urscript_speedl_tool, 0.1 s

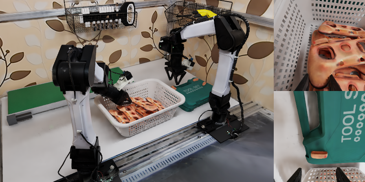R 189 527 966, 0 100 0, 47 0 -88, 53. L -47 549 816, 63 66 41, 60 -7 -80, 28. Camera 634, 0 52 85, 100 1 0

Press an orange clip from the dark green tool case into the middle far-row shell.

speedl(in_tool([0.000, 0.000, 0.000, 0.00, 0.00, 0.00]), a=5) # right
rq_move(109) # right
speedl(in_tool([0.000, 0.000, 0.000, 0.00, 0.00, 0.00]), a=5) # left
rq_move(255) # left
